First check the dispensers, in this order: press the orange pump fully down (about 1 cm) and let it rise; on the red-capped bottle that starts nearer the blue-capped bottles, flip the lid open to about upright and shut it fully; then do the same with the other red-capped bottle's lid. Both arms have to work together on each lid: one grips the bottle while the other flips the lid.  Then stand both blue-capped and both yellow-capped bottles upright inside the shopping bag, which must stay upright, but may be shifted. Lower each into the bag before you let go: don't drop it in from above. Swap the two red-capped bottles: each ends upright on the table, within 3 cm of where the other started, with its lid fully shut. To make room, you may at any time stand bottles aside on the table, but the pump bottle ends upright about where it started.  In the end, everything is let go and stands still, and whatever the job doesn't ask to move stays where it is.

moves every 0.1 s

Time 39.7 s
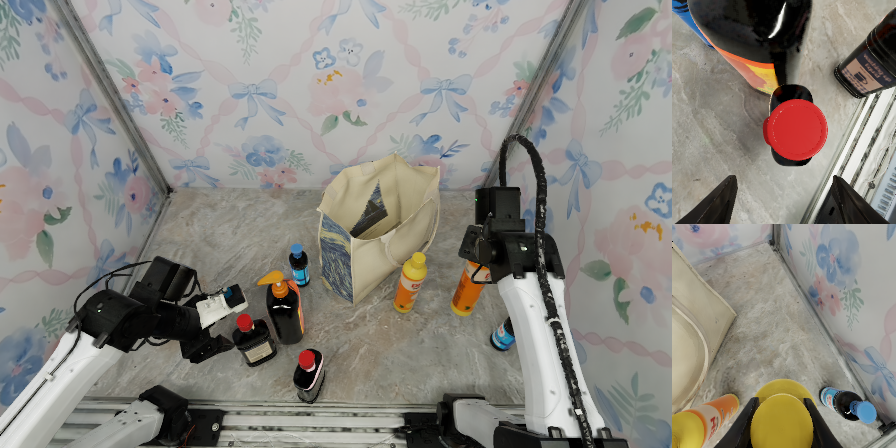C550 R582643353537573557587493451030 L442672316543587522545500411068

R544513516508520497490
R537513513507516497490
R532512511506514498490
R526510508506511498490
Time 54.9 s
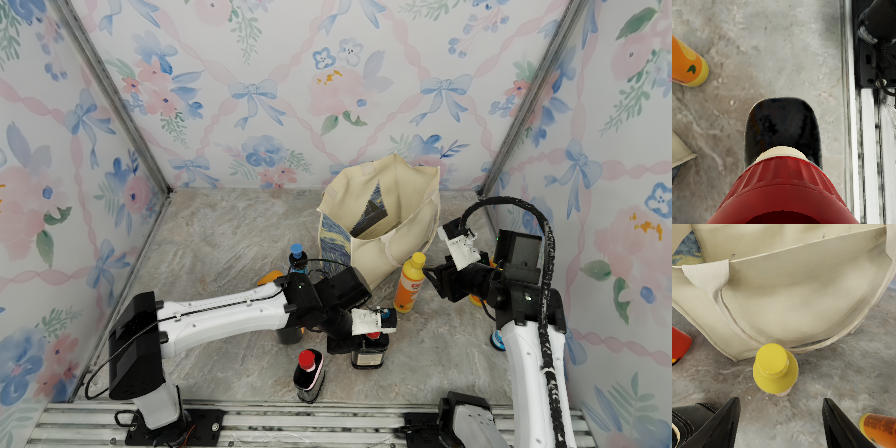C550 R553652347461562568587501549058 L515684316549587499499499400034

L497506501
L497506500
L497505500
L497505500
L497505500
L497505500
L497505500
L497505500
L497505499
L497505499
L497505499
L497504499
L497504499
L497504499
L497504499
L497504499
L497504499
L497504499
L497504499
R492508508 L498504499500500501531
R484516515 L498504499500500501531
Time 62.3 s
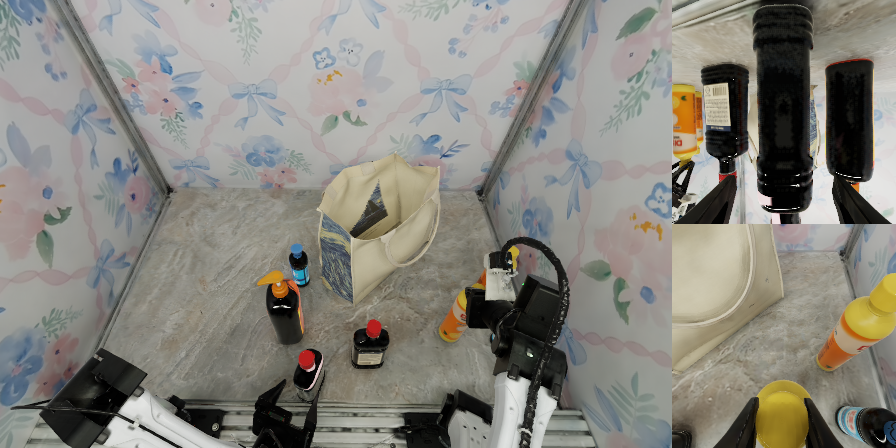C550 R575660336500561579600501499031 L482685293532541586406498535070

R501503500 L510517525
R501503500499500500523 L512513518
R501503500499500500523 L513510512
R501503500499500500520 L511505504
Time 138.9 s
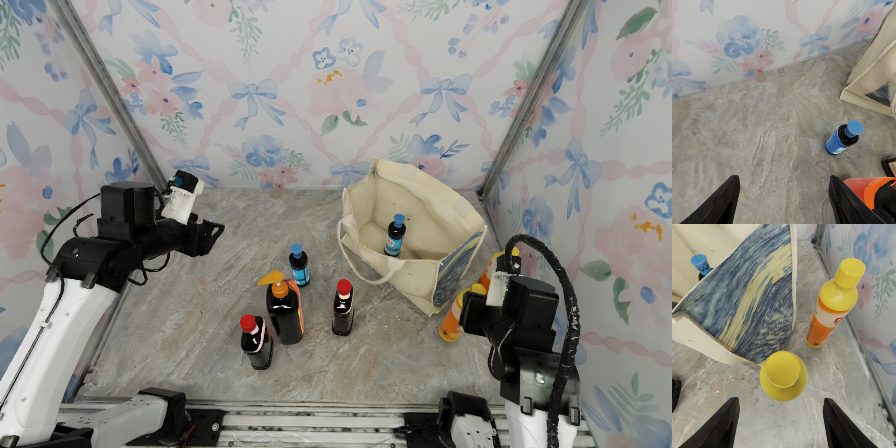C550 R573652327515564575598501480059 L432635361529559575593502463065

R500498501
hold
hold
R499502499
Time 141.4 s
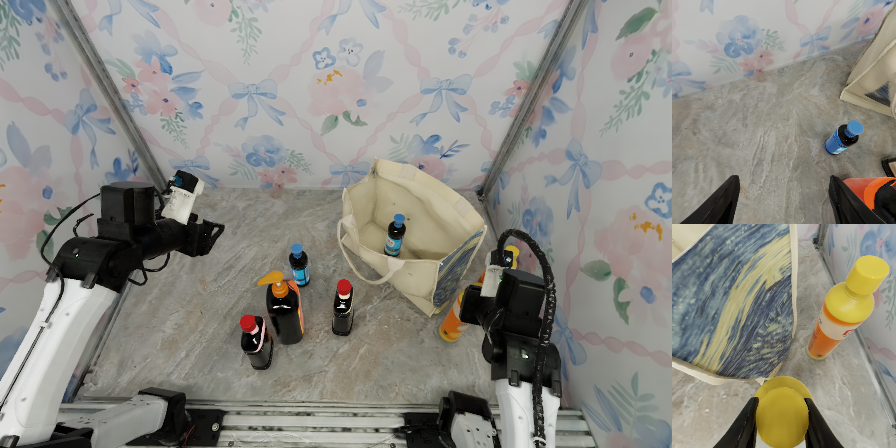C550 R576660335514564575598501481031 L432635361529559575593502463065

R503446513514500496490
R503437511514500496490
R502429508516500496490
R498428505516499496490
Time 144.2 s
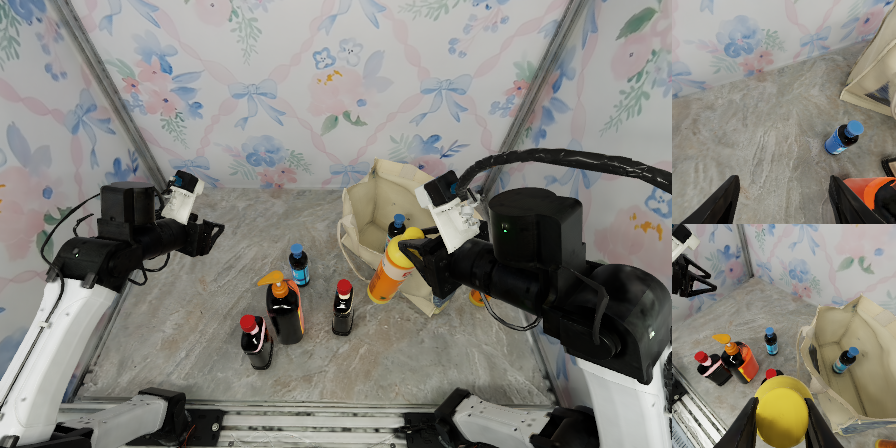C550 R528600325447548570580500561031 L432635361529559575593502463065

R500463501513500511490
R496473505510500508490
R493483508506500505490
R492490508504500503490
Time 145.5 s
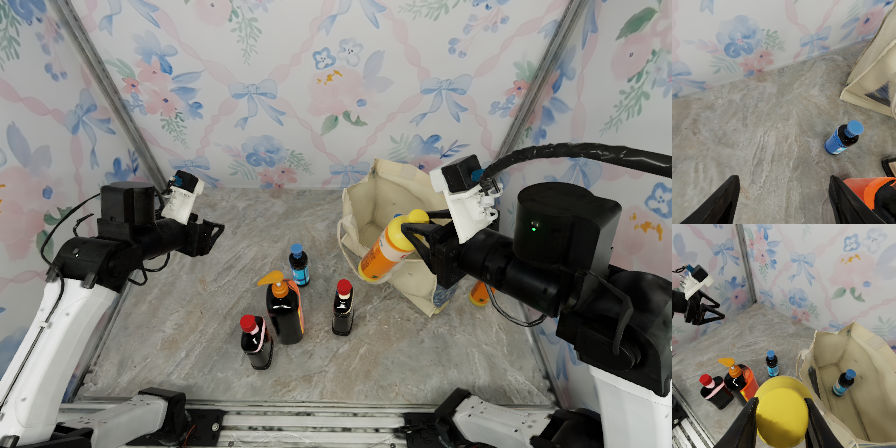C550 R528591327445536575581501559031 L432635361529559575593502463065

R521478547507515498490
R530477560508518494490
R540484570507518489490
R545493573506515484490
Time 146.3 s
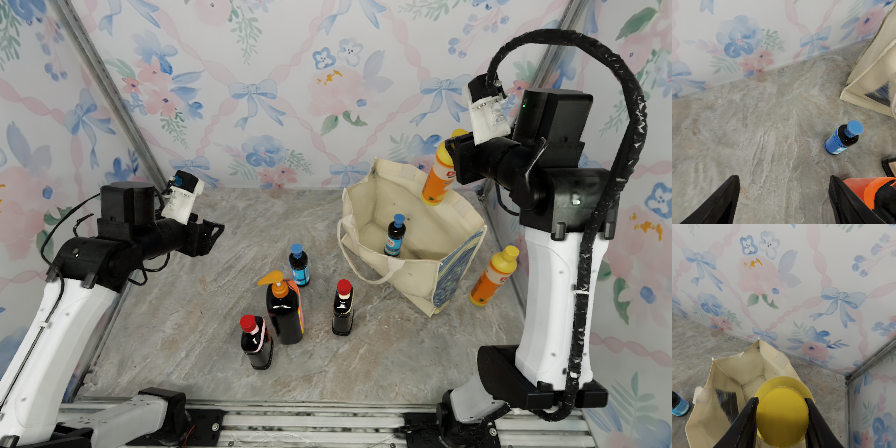C550 R552589373477537590594485531031 L432635361529559575593502463065

R463514543499479512490
R464518532496482511490
R473521525495487508490
R478524522494491505490
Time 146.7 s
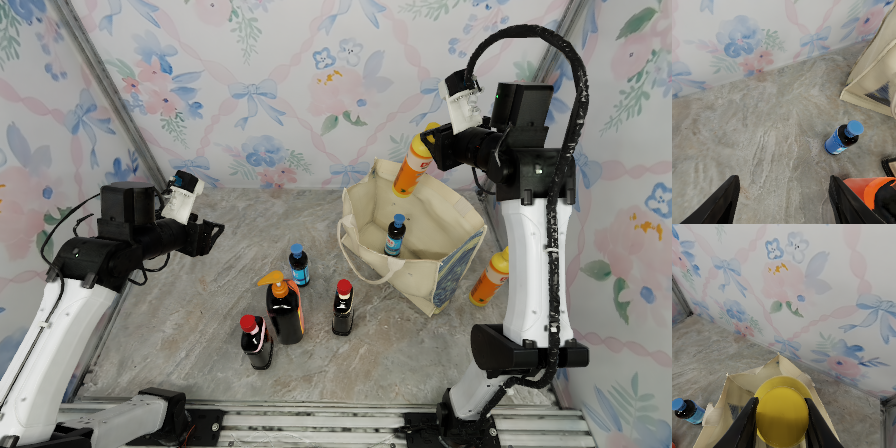C550 R544595385461537584589494544031 L432635361529559575593502463065

R481527520493492503490
R482529519492493502490
R483530518492494502490
R484532516492494501490
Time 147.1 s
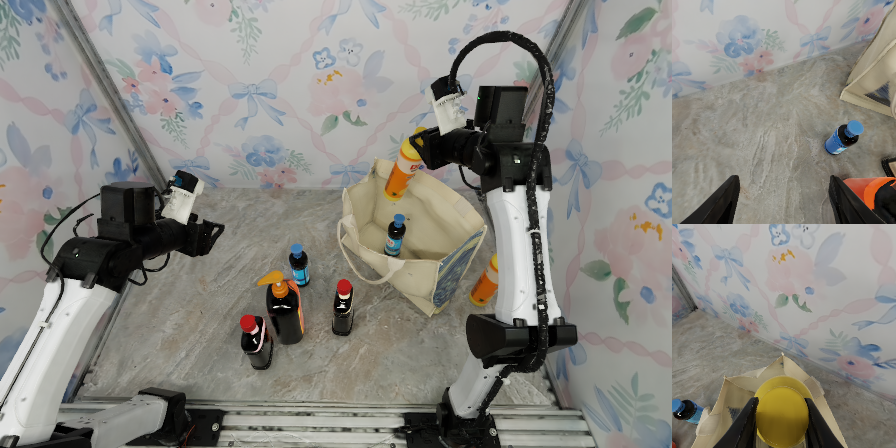C550 R541603393458542581588497548031 L432635361529559575593502463065

R484533514492494500490
R485532513492494500490
R485533512492494500490
R485534511491494499490
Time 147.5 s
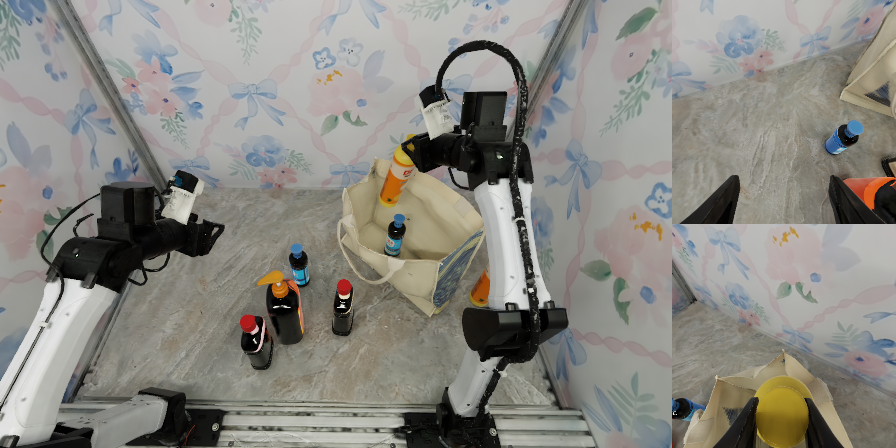C550 R539611398457546577587499549031 L432635361529559575593502463065

R485536510491494499490
R484536509491494499490
R485537507491494499490
R485537506491494498490
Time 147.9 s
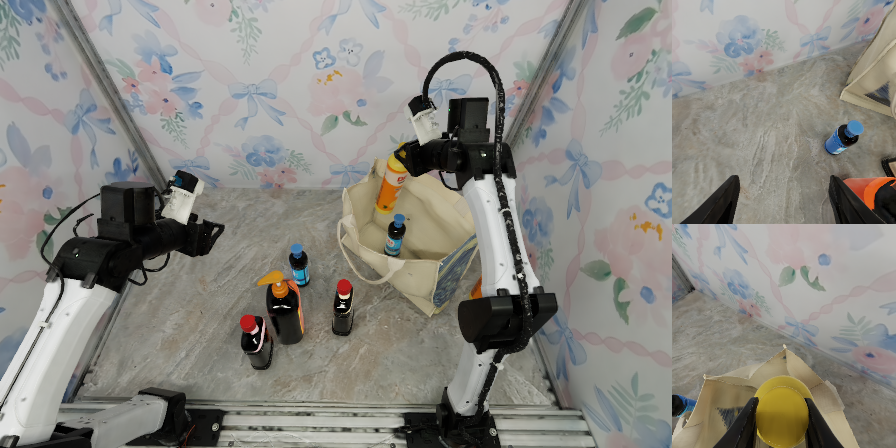C550 R537620403456551574586500552031 L432635361529559575593502463065

R486538506490495498490
R486539505490495498490
R487541504490495498490
R488543502489495498490
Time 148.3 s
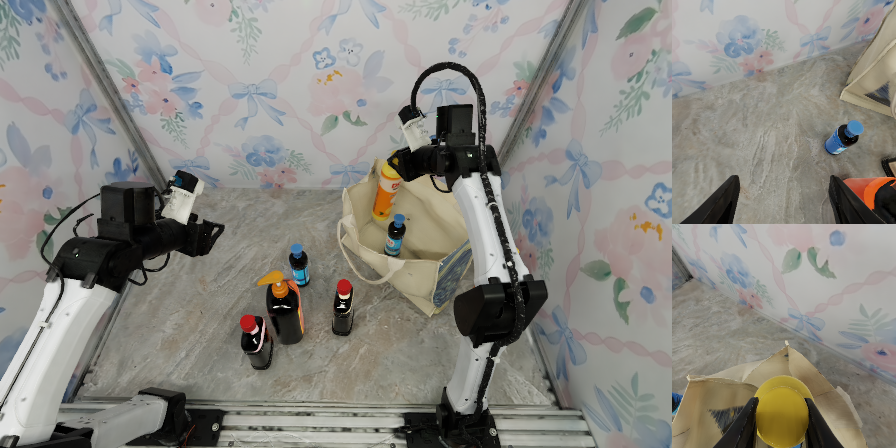C550 R534629407455556570584501554031 L432635361529559575593502463065

R488543501489495497490
R488543501489496497490
R488543499489496497490
R489544498489496497490
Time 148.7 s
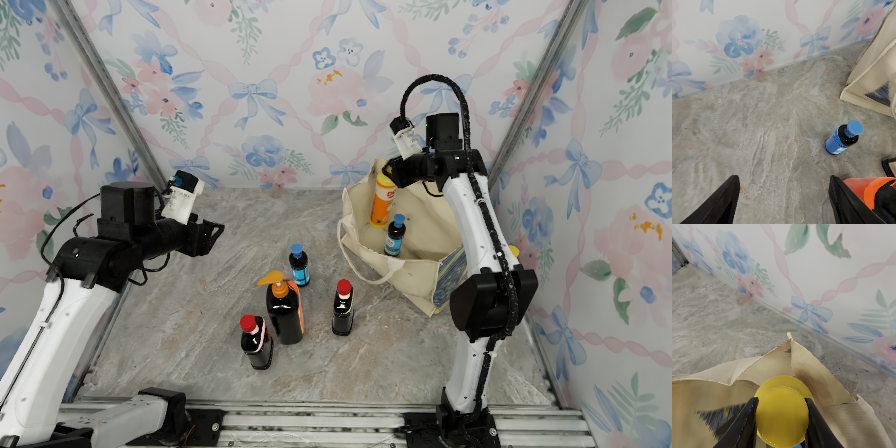C550 R532639409455560566583501556031 L432635361529559575593502463065

R491544497490496497490
R492544496490497497490
R494542495492497498490
R496540494493498498490
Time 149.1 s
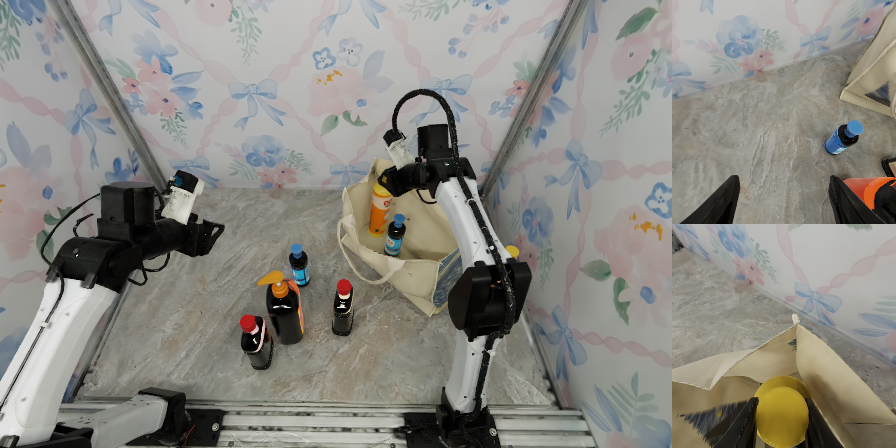C550 R531650411455564562582502557031 L432635361529559575593502463065

R496537493494498499490
R496531490494498500490
R496523491496498500490
R496517493498499500490
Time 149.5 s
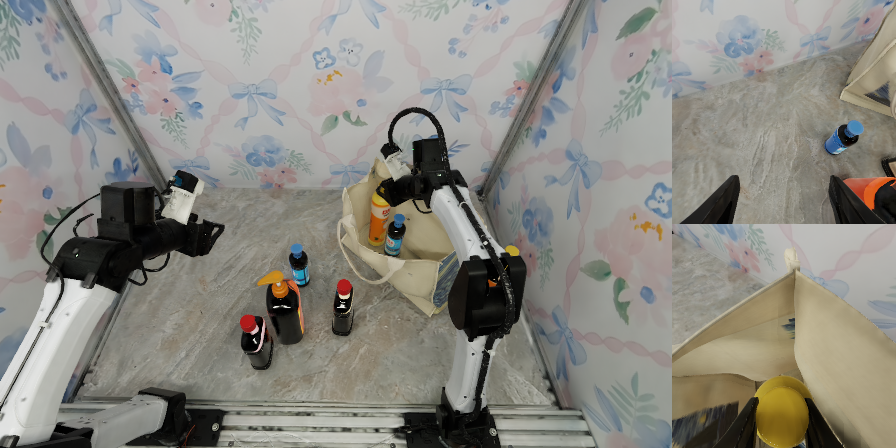C550 R531659413456565562582501557031 L432635361529559575593502463065

R497512491
R497512487495499500490
R498512485493499499490
R499512484492499499490
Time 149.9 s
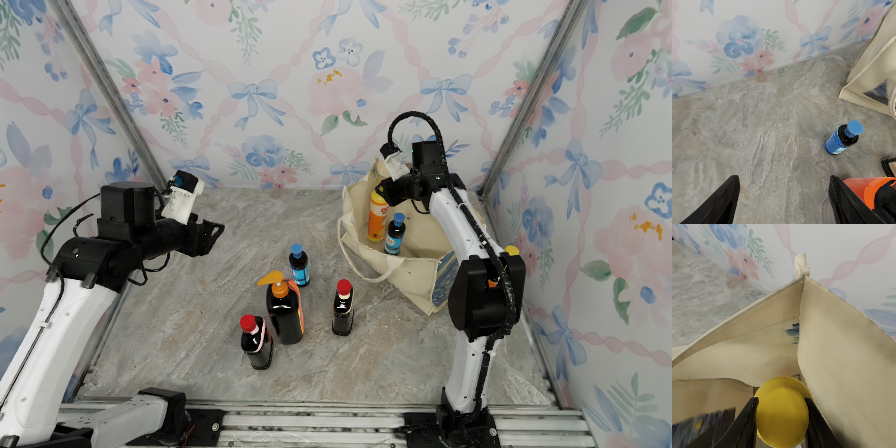C550 R530659414455562564582500557031 L432635361529559575593502463065

R499512483492499499490
R499512484492499499490
R499512484492499499490
R499512485492499499490
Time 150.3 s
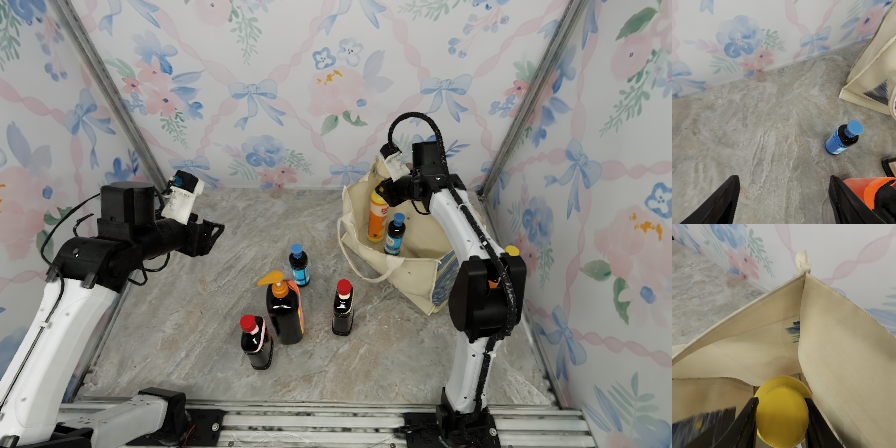C550 R530659414455562564582500557031 L432635361529559575593502463065

R499512486492499499490
R499512487492499499490
R499512487492499499490
R499512488492500500490
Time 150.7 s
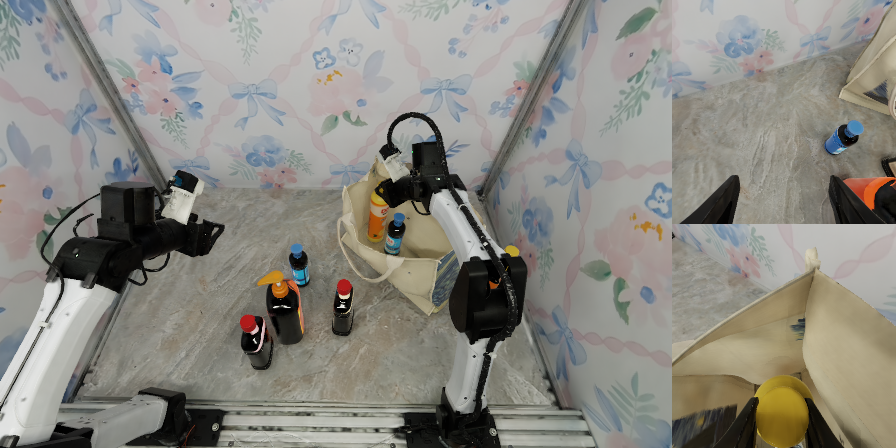C550 R530659413455563564581499558031 L432635361529559575593502463065

R500511489493500500490
R500511491493500500490
R500511493494500500490
R500510495495500500490
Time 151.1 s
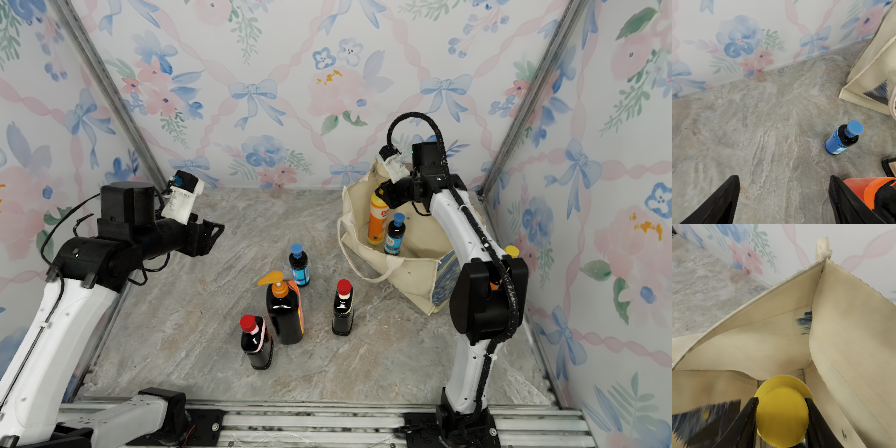C550 R530659411455564562581500558031 L432635361529559575593502463065

R500510496495500500490
R500510496495500500490
R500510496495500500490
R500509497496500500490
R500509497496500500490
R500508497496500500490
R500508497496500500490
R500508498497500500490
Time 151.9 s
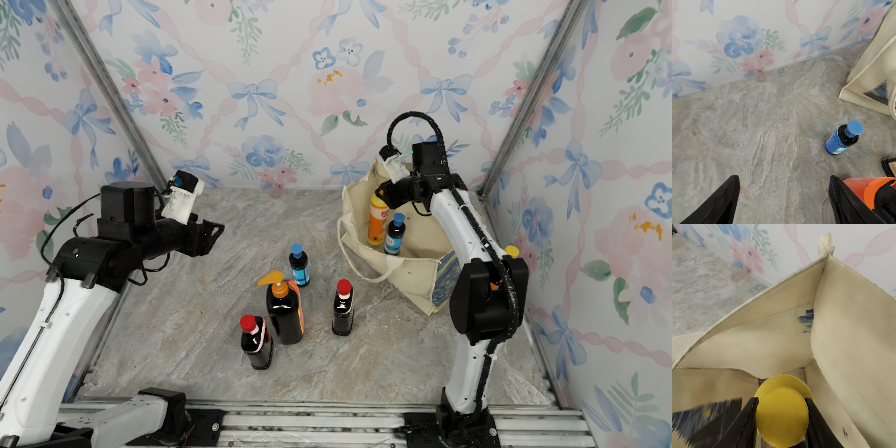C550 R530659411455564562581501558031 L432635361529559575593502463065

R500508499
R500508499
R500508499
R500503500499500500517
R500499501500500500517
R500498501500500500515
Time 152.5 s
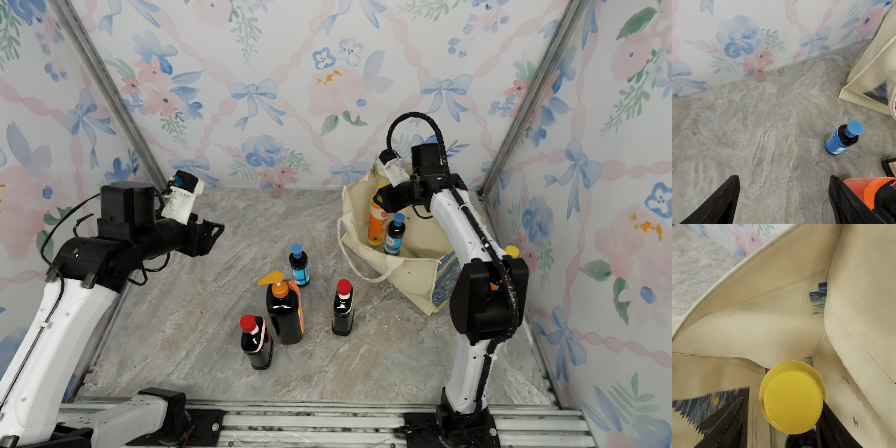C550 R530662407455569557581505558046 L432635361529559575593502463065

R500490510507500500500
R500475515509501500500
R500464516509501499500
R500455517510502499500
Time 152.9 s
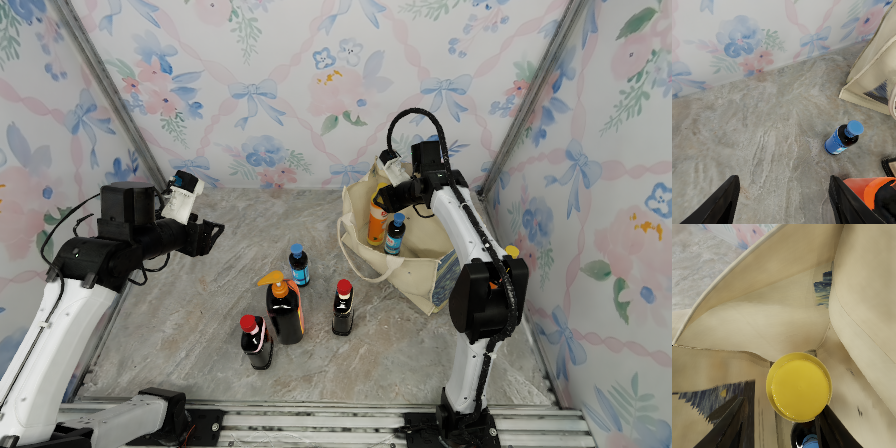C550 R530660406455571554581508558047 L432635361529559575593502463065

R501450520513501500500
R503450517514502500500
R505451516515502501500
R507452514516502502500
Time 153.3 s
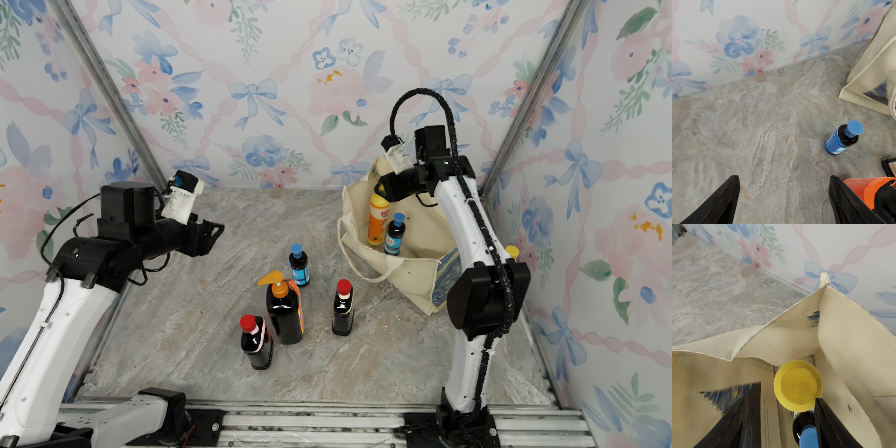C550 R530650406455570555582508557047 L432635361529559575593502463065

R509451514516503502500
R509446512518503502500
R510439511520503503500
R512437508521504503500
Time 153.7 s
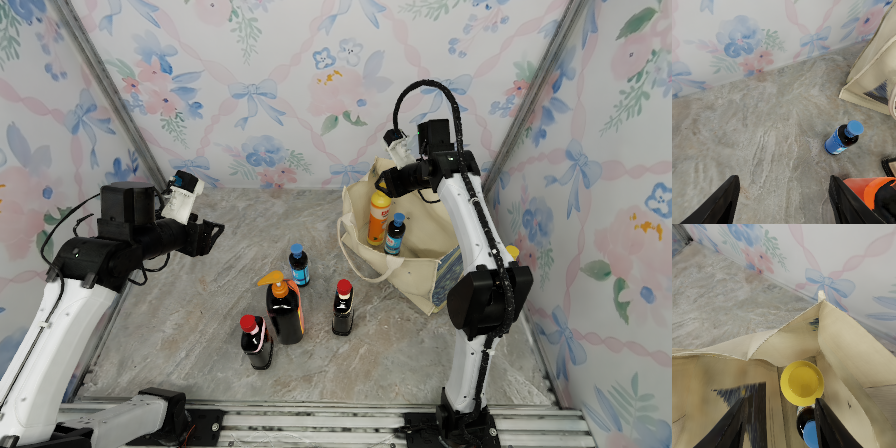C550 R530645404454569556582510556047 L432635361529559575593502463065

R514433505522504503500
R512426501523504503500
R510421498524503503500
R490434489519501501507
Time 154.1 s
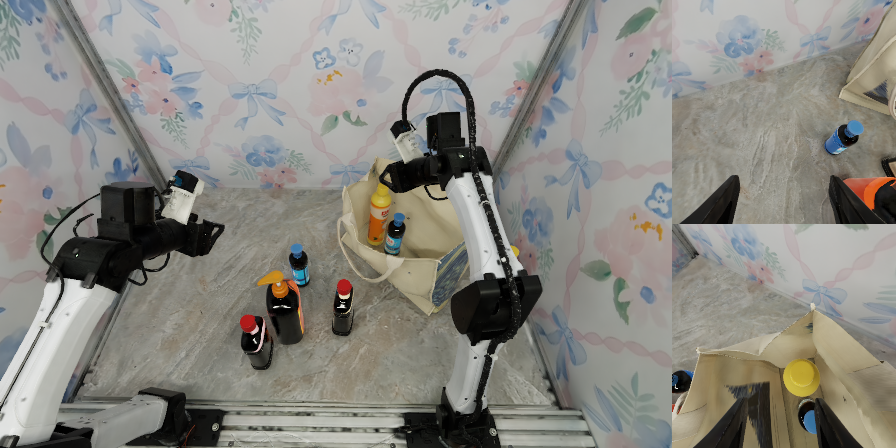C550 R532636401453565560583510555048 L432635361529559575593502463065

R472450481512499500507
R451474474505497496507
R436490470500495494500
R436503470499495490500
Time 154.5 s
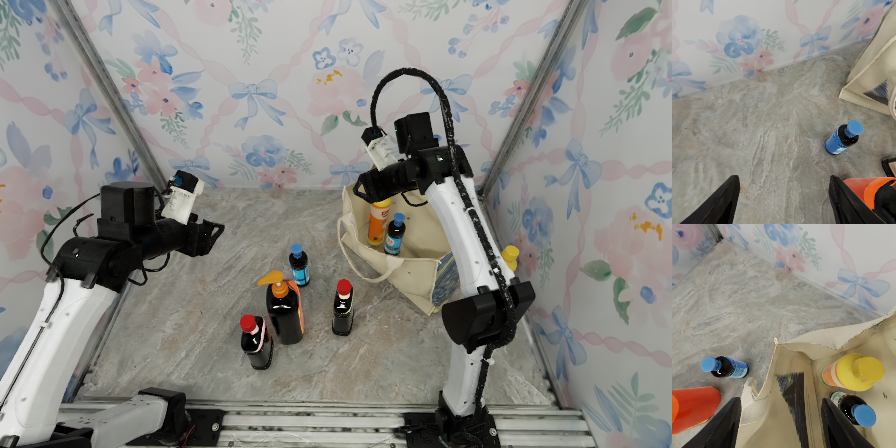C550 R513636387451572548578512561056 L432635361529559575593502463065

R441510474499495489500
R447521482499497487500
R449532487499498486500
R453542491499500485500
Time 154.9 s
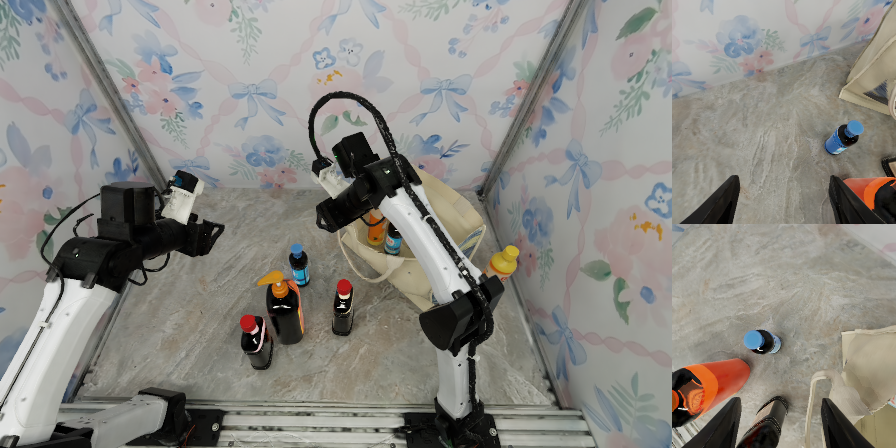C550 R493648372458585531572511568056 L432635361529559575593502463065

R456546493499501485500
R465545504502503488500
R471545514504504490500
R479536526508505496500
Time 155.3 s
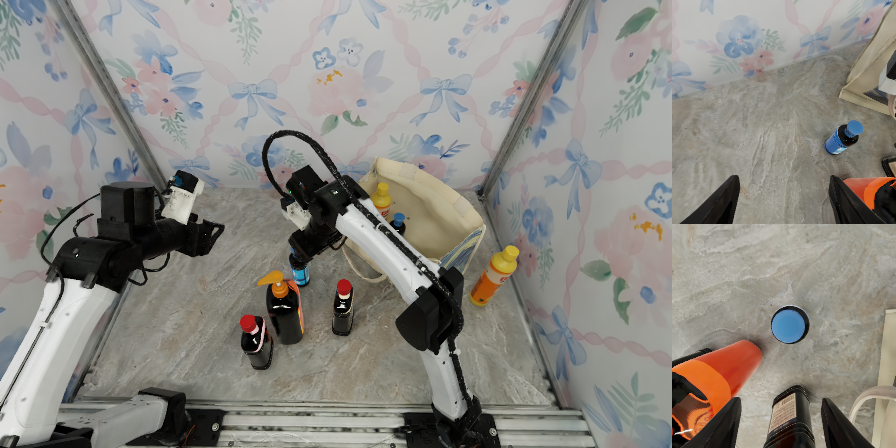C550 R482666363473595518572507569056 L432635361529559575593502463065

R480526534512504501500
R484509536514503504500
R483496537516502506500
R485489535516502507500
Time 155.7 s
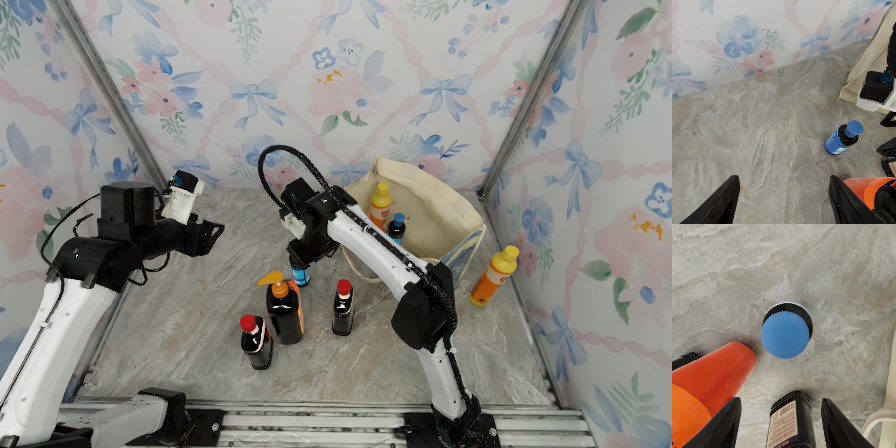C550 R482673364477596518573505568056 L432635361529559575593502463065

R486488533515502507500
R487488531514501507500
R487489530514501506500
R487490527513501506500
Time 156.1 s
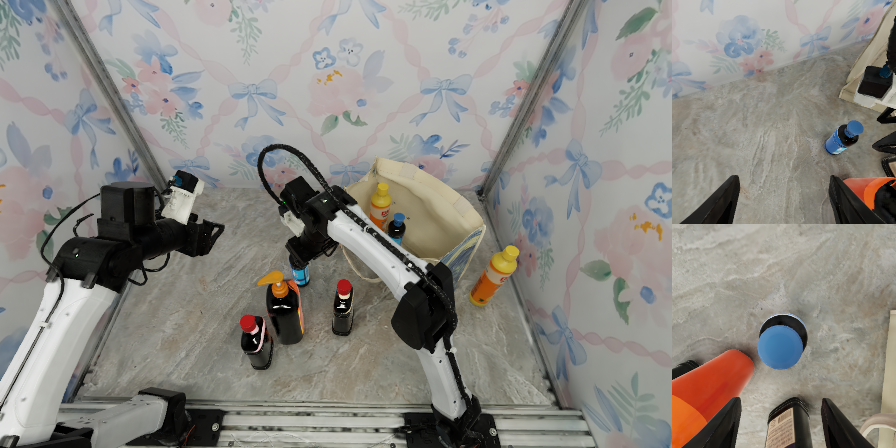C550 R481672366476595522574503567056 L432635361529559575593502463065

R488491523511500505500
R490492518508500505500
R492494513506499504500
R494494509504499504500
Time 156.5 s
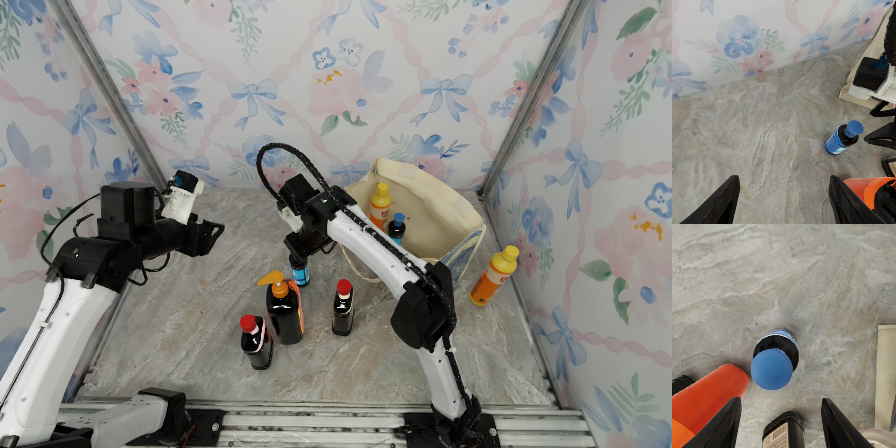C550 R479672370474593527574501567056 L432635361529559575593502463065

R495494506503500503500
R497496502
R499497500
R499498499
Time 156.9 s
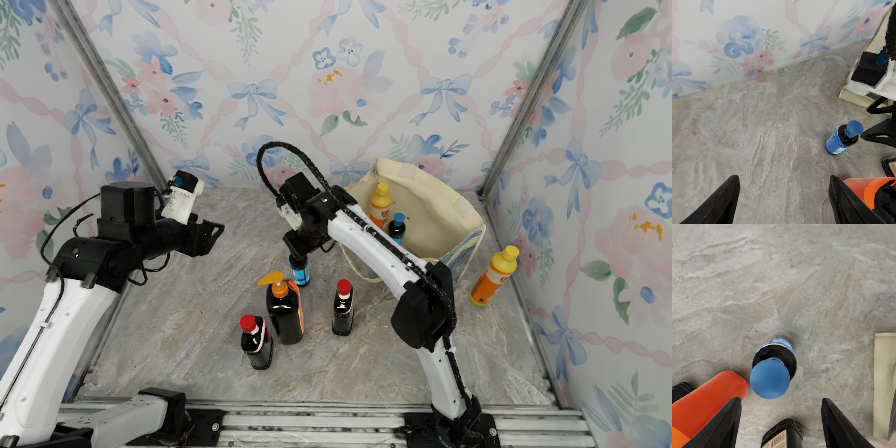C550 R478671372472591530574500567056 L432635361529559575593502463065

R500498498
R500498498
R500499498
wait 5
R496508499
R492517498
R490526502
R489531504
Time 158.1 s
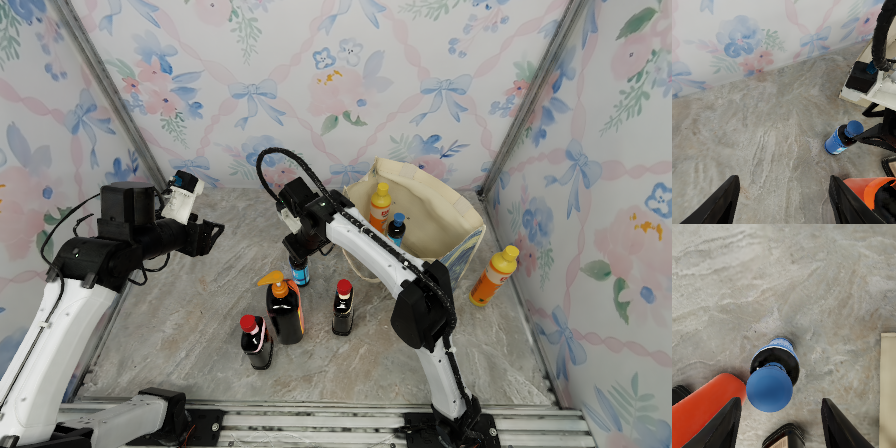C550 R477675372473592529574501567056 L432635361529559575593502463065

R488524506
R489523506
R492519504
R495517501
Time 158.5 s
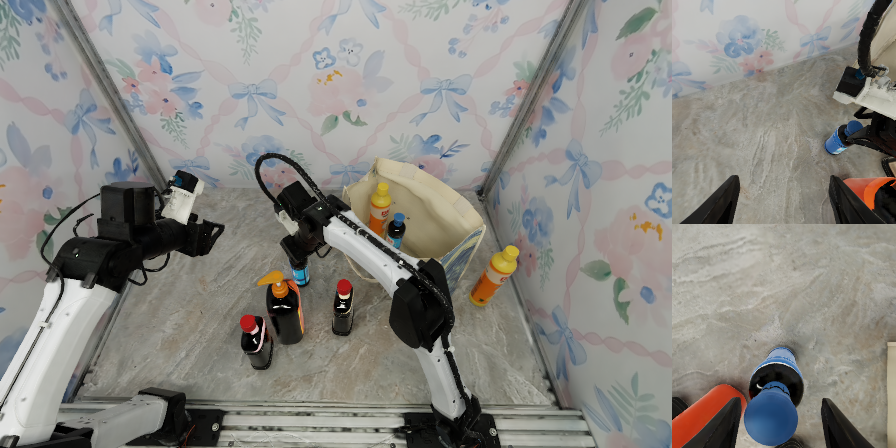C550 R475678374471590531574501567056 L432635361529559575593502463065

R497515500499500498460
R498514499498500498460
R499515499498500498463
R499515498498500498470
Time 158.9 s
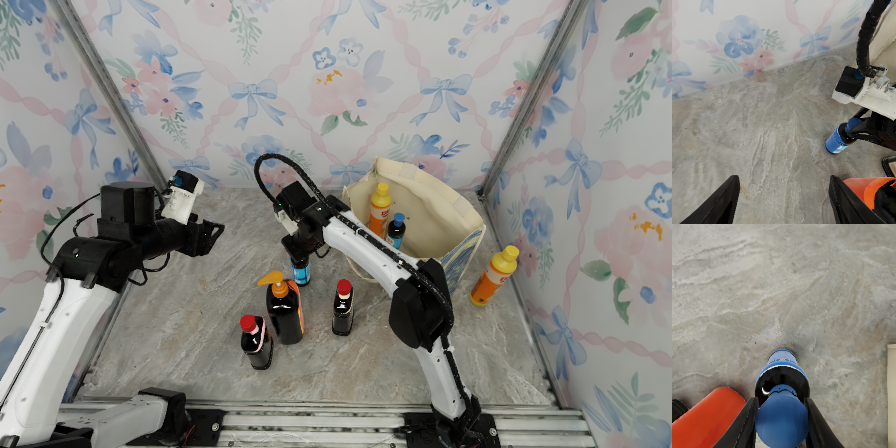C550 R475678374471590532574501567031 L432635361529559575593502463065

R499515498498500498470
R500514498498500498470
R499508499499500499490
R498503501500500500490
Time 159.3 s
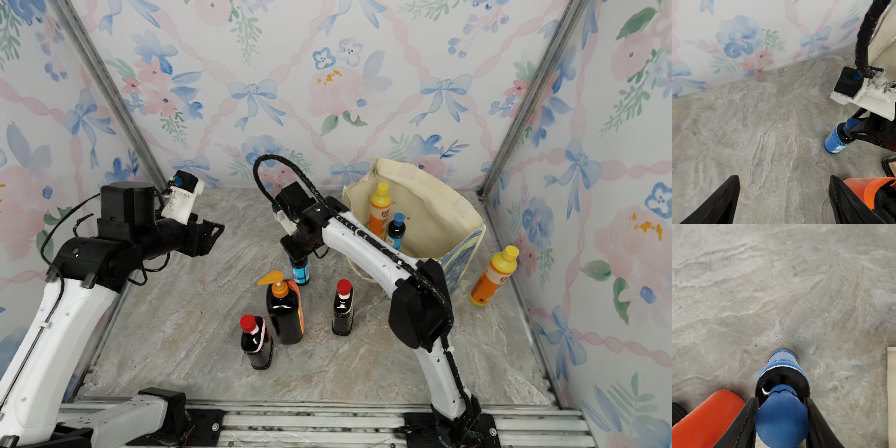C550 R474678374470590533574500567031 L432635361529559575593502463065

R498490502500500501490
R498477502501500502490
R498467502
R500457501502500502490
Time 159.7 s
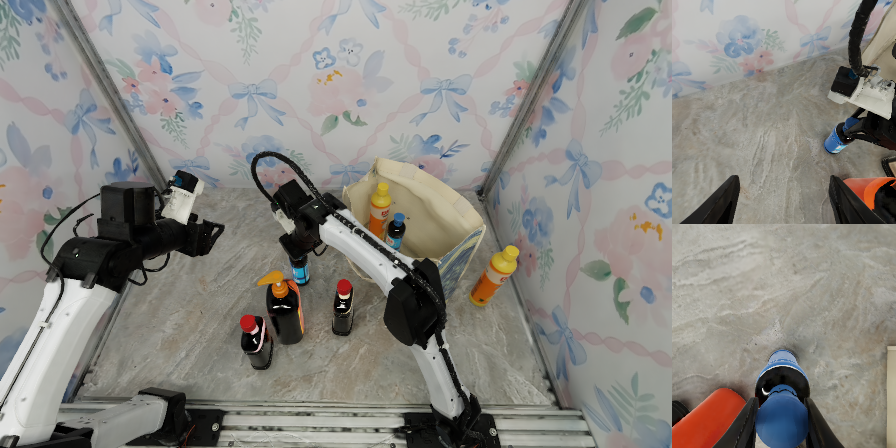C550 R473677375472591531574500567031 L432635361529559575593502463065

R506445500504501505490
R511436499505501507490
R525424494506503510490
R535411490507503512490
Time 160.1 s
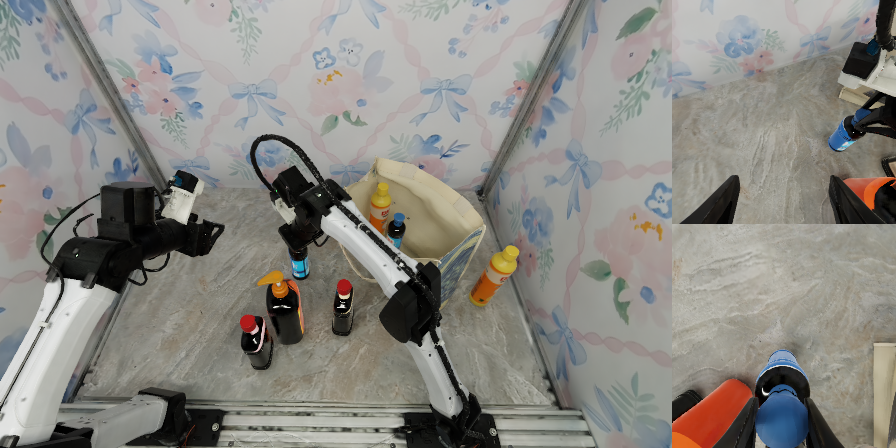C550 R475667374471591531575501567031 L432635361529559575593502463065

R544403488509505515490
R549390484513505518490
R544388482516505521490
R537395480517504522490
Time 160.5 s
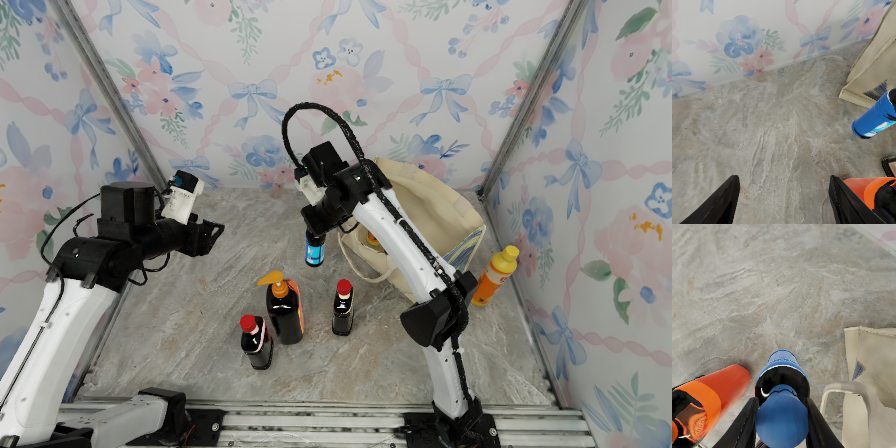C550 R489646372465586538579505562031 L432635361529559575593502463065

R531409481515504521490
R527424484513504519490
R525431487513505519490
R526430487514506519490
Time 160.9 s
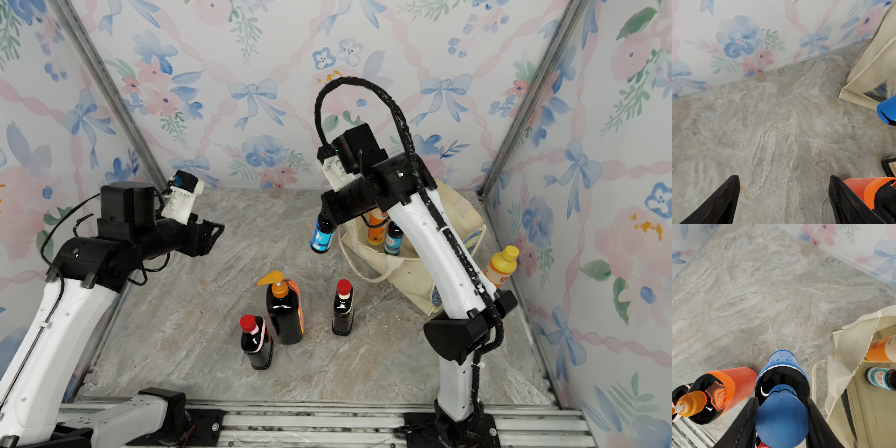C550 R498632368458579545581511557031 L432635361529559575593502463065

R528425487516506521490
R528418488519507523490
R530418489521508522490
R531419491523508520490
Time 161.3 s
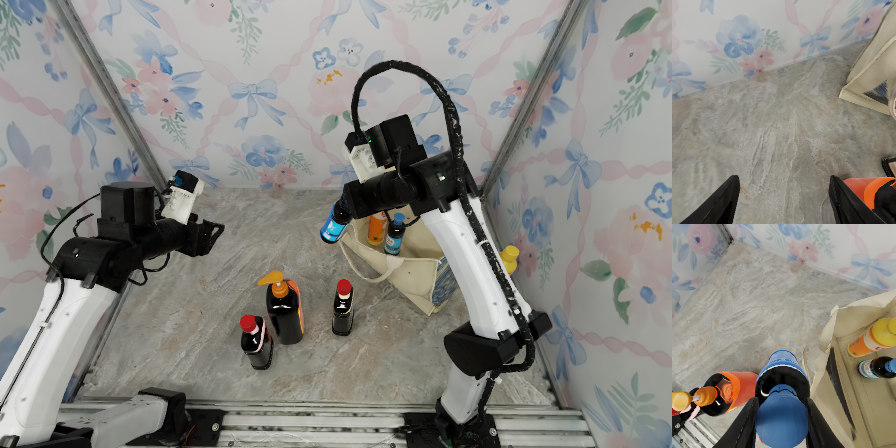C550 R507621365455572553585516550031 L432635361529559575593502463065

R534426495524509516490
R538431498525510512490
R544440501525511506490
R548446504526513500490
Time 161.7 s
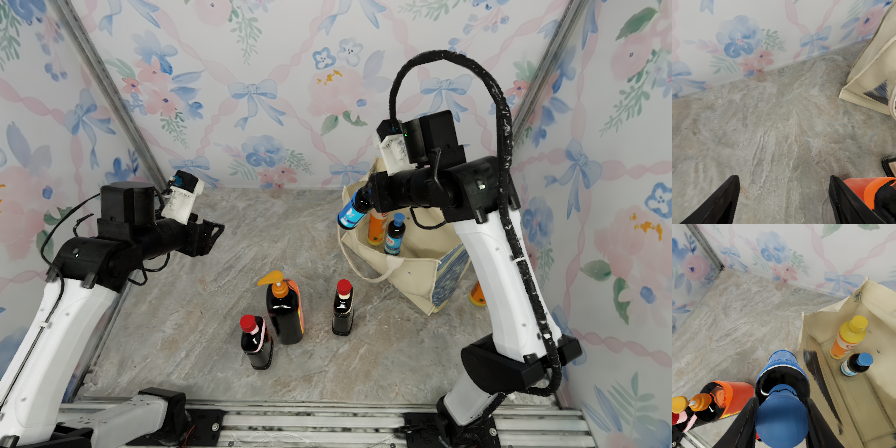C550 R519614365459566563590515542031 L432635361529559575593502463065

R548451505525512496490
R547455505525511493490
R533455503523507496490
R519456500521504499490
